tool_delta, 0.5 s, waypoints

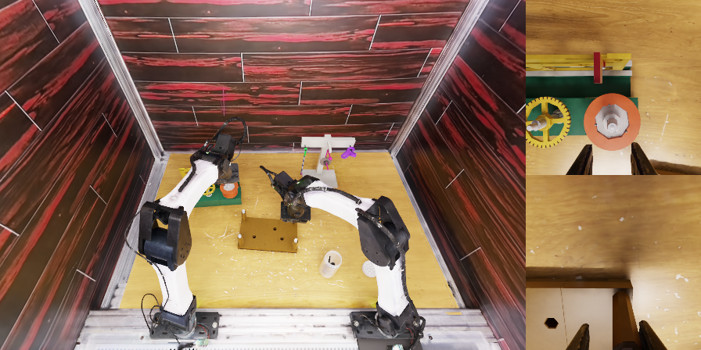R 107 818 455, 1 99 16, 100 0 -6, 40. L -141 720 577, -3 87 48, 100 -1 8, 27. Camera 885, -1 77 63, 100 1 0

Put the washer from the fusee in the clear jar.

R504504492500501501501 L515426473506485493525
